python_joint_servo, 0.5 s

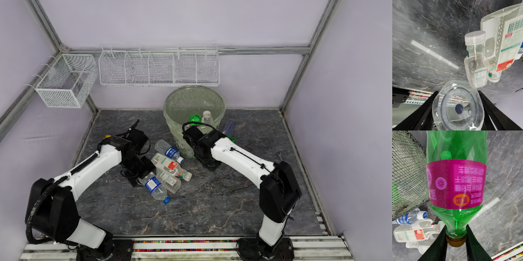R joints 41 101 86 -66 17 83, 304 -100 138, 30 -12 -94, -67 -73 -12, 29. L joints -22 88 67 -65 13 -63, 242 158 115, -3 -25 -97, 64 -75 17, 62. Camera -121 -40 885, 62 0 -78, -1 -100 0
right.servo_j([0.717, 1.768, 1.502, -1.145, 0.301, 1.448])
right.gripper.move(0.029)
left.servo_j([-0.391, 1.529, 1.165, -1.130, 0.232, -1.096])
left.gripper.move(0.062)

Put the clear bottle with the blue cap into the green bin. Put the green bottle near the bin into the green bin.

right.servo_j([0.719, 1.767, 1.510, -1.156, 0.311, 1.444])
right.gripper.move(0.025)
left.servo_j([-0.390, 1.509, 1.174, -1.138, 0.218, -1.075])
left.gripper.move(0.057)
